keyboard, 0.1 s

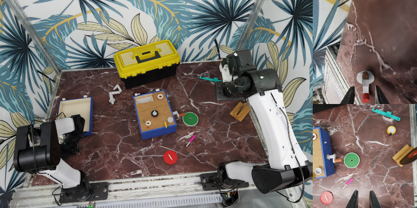R 244 578 426, -4 87 49, 100 1 7, 18. L -461 848 255, -61 71 -35, 54 70 47, 31. Camera 882, -1 84 55, 100 1 0

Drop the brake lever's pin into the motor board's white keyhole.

R> x1 L> a2 f3 s1 x1
